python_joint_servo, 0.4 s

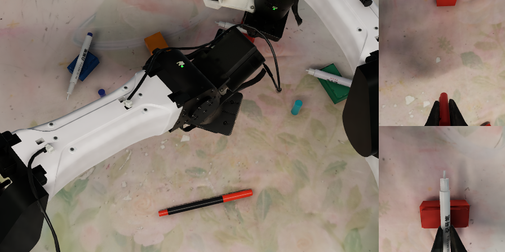R joints 22 143 130 -70 -10 -51, 465 -91 42, 5 21 -98, 96 -29 -1, 9. L joints -49 114 88 -47 -6 -29, 302 -14 70, 26 -14 -95, -34 -94 4, 11. Camera 4 -1 855, 33 3 -94, 0 -100 -3
right.servo_j([0.377, 2.487, 2.276, -1.230, -0.166, -0.892])
right.gripper.move(0.009)
left.servo_j([-0.849, 1.986, 1.528, -0.828, -0.108, -0.500])
left.gripper.move(0.011)

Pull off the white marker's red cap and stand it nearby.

right.servo_j([0.379, 2.483, 2.274, -1.221, -0.164, -0.888])
right.gripper.move(0.000)
left.servo_j([-0.848, 1.991, 1.526, -0.871, -0.123, -0.483])
left.gripper.move(0.000)
